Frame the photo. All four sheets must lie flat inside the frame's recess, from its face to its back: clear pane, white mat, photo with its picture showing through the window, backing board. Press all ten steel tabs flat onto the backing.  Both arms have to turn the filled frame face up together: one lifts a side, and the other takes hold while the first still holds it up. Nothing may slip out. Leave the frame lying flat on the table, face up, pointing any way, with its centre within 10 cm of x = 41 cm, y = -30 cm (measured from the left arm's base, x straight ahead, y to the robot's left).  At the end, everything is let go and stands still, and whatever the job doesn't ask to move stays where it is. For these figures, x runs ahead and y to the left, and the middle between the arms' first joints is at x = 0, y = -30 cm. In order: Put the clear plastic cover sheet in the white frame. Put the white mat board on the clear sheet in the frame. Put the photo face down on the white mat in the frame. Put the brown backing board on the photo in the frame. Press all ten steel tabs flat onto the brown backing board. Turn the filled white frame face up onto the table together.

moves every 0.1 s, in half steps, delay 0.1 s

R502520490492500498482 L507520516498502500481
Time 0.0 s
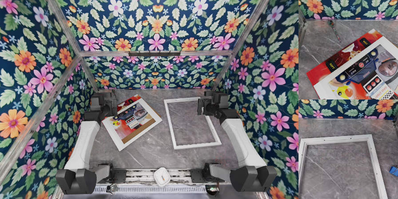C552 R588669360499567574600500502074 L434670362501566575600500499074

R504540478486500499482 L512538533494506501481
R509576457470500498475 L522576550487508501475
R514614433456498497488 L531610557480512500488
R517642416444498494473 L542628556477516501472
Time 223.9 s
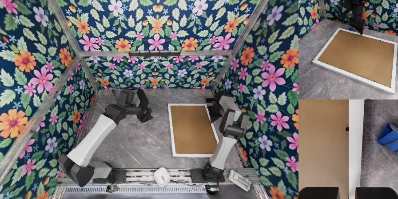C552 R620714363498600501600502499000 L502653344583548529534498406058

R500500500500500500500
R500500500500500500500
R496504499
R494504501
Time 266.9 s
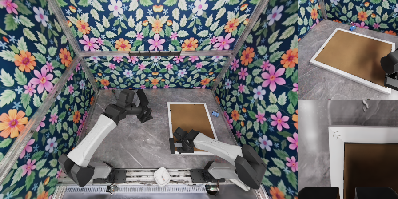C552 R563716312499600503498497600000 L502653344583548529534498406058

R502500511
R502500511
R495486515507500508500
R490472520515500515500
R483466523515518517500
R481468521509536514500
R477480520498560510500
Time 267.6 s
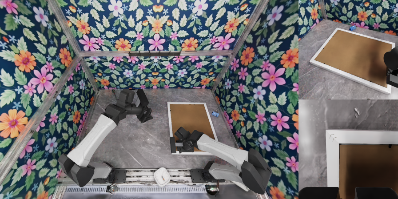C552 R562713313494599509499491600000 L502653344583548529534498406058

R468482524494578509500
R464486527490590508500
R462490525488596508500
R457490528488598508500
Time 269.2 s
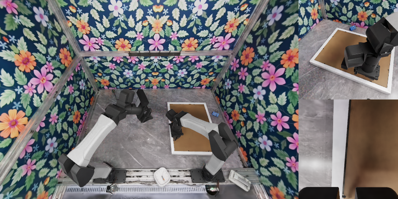C552 R544714329497600504600502506000 L502653344583548529534498406058

R494496517498512500500
R494496517498510500500
R494496517500510500500
R497496514500508500500
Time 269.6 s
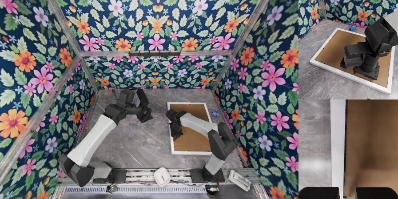C552 R543714330498600503600502502000 L502653344583548529534498406058

R498498508
R499500504
hold
hold
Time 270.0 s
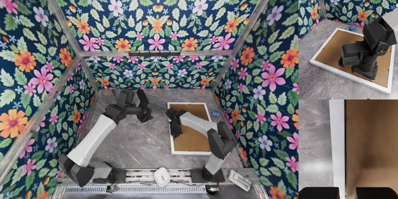C552 R543714332497600504600503499000 L502653344583548529534498406058

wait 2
R504500493496498499500
R505500487492498498500
R502500488494498501500
R499500496
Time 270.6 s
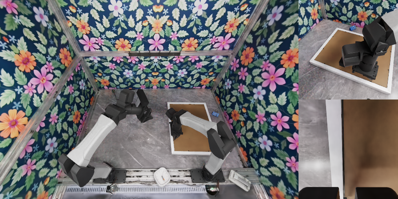C552 R544714331498600501600502499000 L502653344583548529534498406058

R498504498
R498508498498498500500
R501514494496498497500
R501518496495498497500
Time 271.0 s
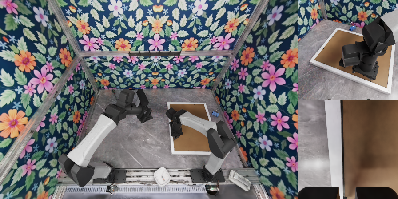C552 R544714330498600500600502499000 L502653344583548529534498406058

R501516496
R501514496496498497500
R501512496
R501514496496498497500
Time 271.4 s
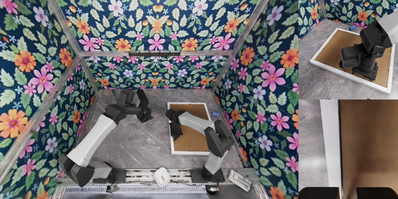C552 R544716330500600497600500498000 L502653344583548529534498406058

R523534497497496485500
R547554498500496471500
R560566494499494465500
R575578493499494457500
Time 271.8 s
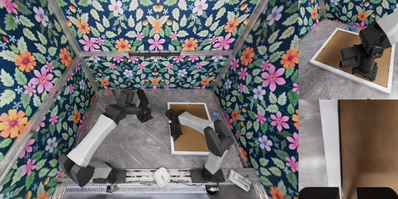C552 R544716330500600497600500498000 L502653344583548529534498406058

R573578493499494457500
R573576493501494457500
R562564495501494464500
R552554495502496470500
R552558495500496469500
R553562493498496469500
R553562493498496469500
R553562493498496469500
R553562493498496469500
R553562493498496469500
R553562493498496469500
R553562493498496469500
R553562493498496469500
R553562493498496469500
R553562493498496469500
R553562493498496469500
R553562493498496469500
R500500500500500500500
hold
R508508500
R510510502
R507496506506498501500
R503482507511498504500
R497474526513498505500
R492466547515498507500
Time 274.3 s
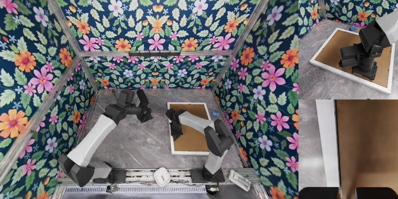C552 R544716331500600497600500497000 L502653344583548529534498406058

R488468579513496505500
R488480596508494500500
R493498601503494496500
R502506598501492496500
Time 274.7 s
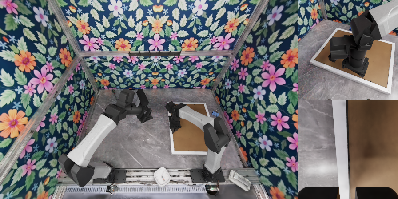C552 R541711344496600503600504496000 L502653344583548529534498406058

R508504600505492497500
R511502602507492497500
R512508572505490497500
R511518543501490494500
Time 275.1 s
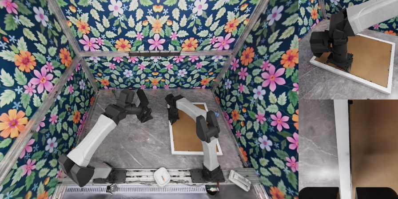C552 R541712361496600504600504495000 L502653344583548529534498406058

R509516514499492494500
R505510505499492494500
R505504503501494496500
R505502503503494496500
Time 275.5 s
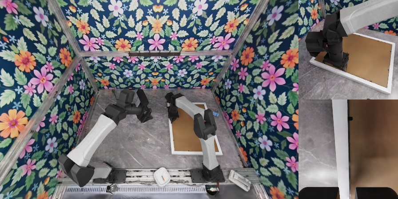C552 R542714364497600503600503497000 L502653344583548529534498406058

R508504502501494496500
R508502500501494496500
R506502501501496496500
R506502501
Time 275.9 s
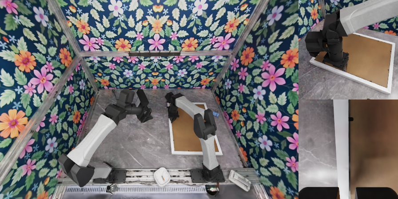C552 R542713364497600503600503498000 L502653344583548529534498406058

R504502501
hold
hold
hold
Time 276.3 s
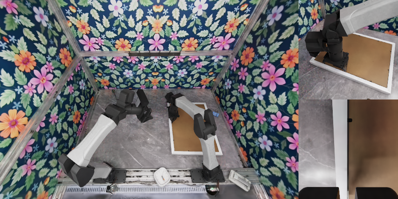C552 R543714364498600503600502499000 L502653344583548529534498406058

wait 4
R495500493498500502500
R492500488493500505500
R492500490495500505500
R491500494
R491502496
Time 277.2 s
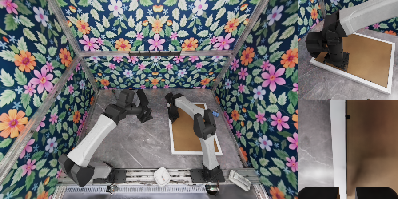C552 R543714363499600501600501499000 L502653344583548529534498406058

R491504494497500504500
R491508494
R493512494495500503500
R493514492493500503500
R493514492493500503500
R493518492493500503500
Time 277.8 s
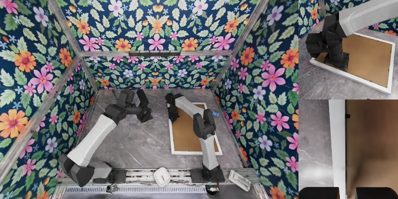C552 R543715363499600501600501499000 L502653344583548529534498406058

R493522492491500502500
R527556487489498483500
R560588486487496465500
R624606485485488434500
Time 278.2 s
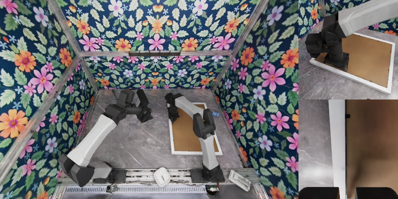C552 R543715363500600500600500499000 L502653344583548529534498406058

R689622484482482402500
R688624482481482404500
R679618482482486410500
R500500500500500500500
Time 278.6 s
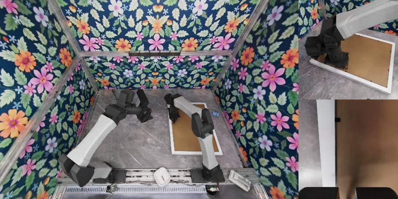C552 R547716364510599501599490503000 L502653344583548529534498406058

R500500500500500500500
R500496508
R501496506
R498484510504500503500
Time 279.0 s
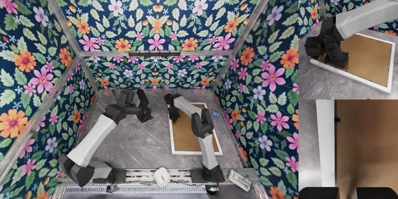C552 R547716364512599501599488503000 L502653344583548529534498406058

R498474510507500504500
R491474504508504512500
R482476500506506522500
R479474494505508526500
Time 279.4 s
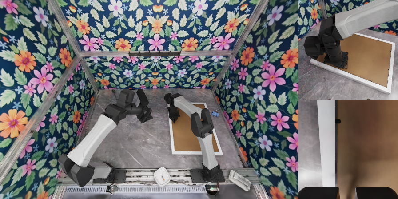C552 R547716365511599501599489503000 L502653344583548529534498406058

R476472489504508529500
R479470485503506523500
R482470488503506517500
R486474491503504513500
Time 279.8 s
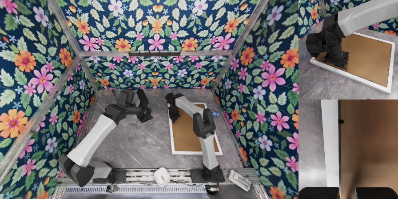C552 R546716365503600502600497501000 L502653344583548529534498406058

R489476494504504511500
R491476494504504509500
R491476494504504509500
R493478496504504509500
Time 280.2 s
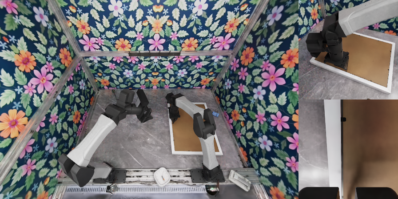C552 R545715364501600502600499500000 L502653344583548529534498406058

R495486497503502505500
R498496498
R500504498
R502504498
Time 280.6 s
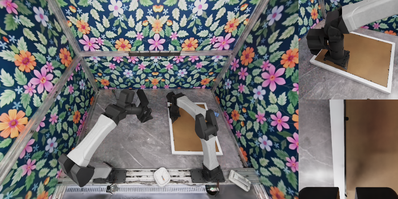C552 R544712364498600504600502499000 L502653344583548529534498406058

R502504498
hold
hold
hold
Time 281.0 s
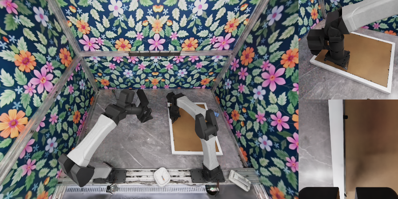C552 R544712363498600503600502499000 L502653344583548529534498406058

hold
R498500500498500502500
R496500497
R496508497
R496514499496500501500
R496522497494500501500
R498528498492500498500
R500532498490500498500
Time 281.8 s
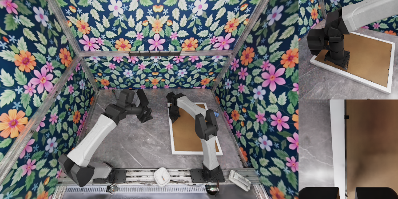C552 R544712363497600503600503499000 L502653344583548529534498406058

R501536496490500498500
R501538496489500496500
R501536494491500496500
R521566488487498485500
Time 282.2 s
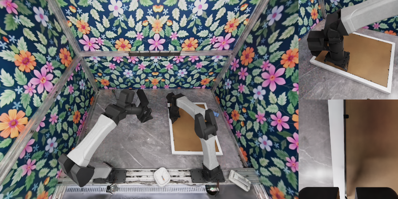C552 R544714363498600502600502499000 L502653344583548529534498406058

R541592482483498474500
R557614473477496465500
R573638464472496455500
R567630463474496460500
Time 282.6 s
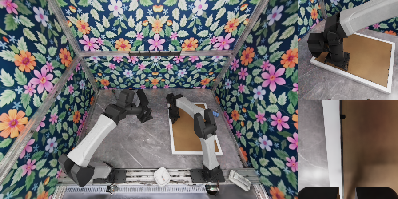C552 R545716363500600501600500498000 L502653344583548529534498406058

R565628462474496460500
R554616468476496466500
R543604472477498471500
R543606470477498471500
R543606470477498471500
R543606468477498471500
R543606468477498471500
R543606468477498471500
R545606469477498471500
R545606469477498471500
R543606468477498471500
R545608469477498471500
R543608468477498471500
R543606468477498471500
R543608468477498471500
R545606469477498471500
R500500500500500500500
hold
R509510498
R509512498
R509512498
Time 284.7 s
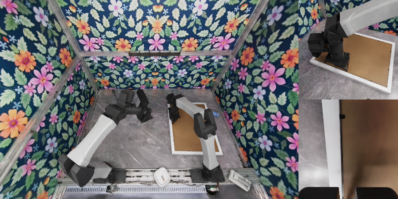C552 R545716363499600501600501498000 L502653344583548529534498406058

R509512498
R509512498
R508498502502500498500
R505484503506500499500
R500468502513498499500
